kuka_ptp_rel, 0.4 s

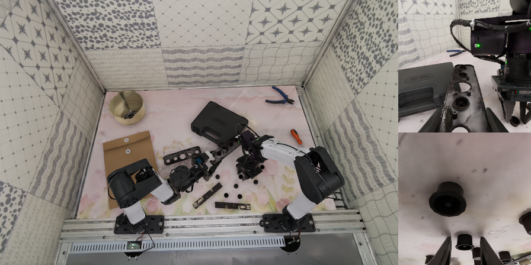R joints 30 94 51 -48 -16 84, 198 -137 19, -17 24 -96, -82 -57 1, 34. L joints -56 99 17 78 -6 4, 237 -10 129, 64 -76 -6, -76 -64 -5, 49. Camera -139 38 977, 51 2 -86, -1 -100 -2

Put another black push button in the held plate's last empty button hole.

R: PTP_REL {A1 0.00, A2 0.09, A3 0.04, A4 0.09, A5 0.00, A6 0.00}
R: GRIP(20.7)
L: GRIP(24.9)
